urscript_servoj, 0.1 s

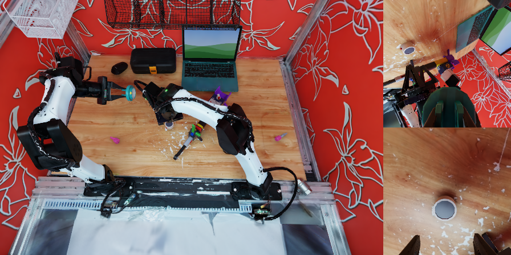R joints 56 126 111 -63 8 35, 288 70 88, 23 8 -97, 33 -94 0, 57. L joints 15 89 77 -66 55 -62, 328 242 220, 32 -77 -55, 83 -6 56, 26. Camera -154 -33 869, 46 0 -89, 2 -100 1
servoj([0.9711, 2.1960, 1.9417, -1.1012, 0.1446, 0.6111]) # right
rq_move(104) # right
servoj([0.2550, 1.5588, 1.3517, -1.1518, 0.9644, -1.0878]) # left
rq_move(186) # left

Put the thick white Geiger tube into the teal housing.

servoj([0.9768, 2.2103, 1.9452, -1.0850, 0.1566, 0.6231]) # right
rq_move(106) # right
rq_move(215) # left
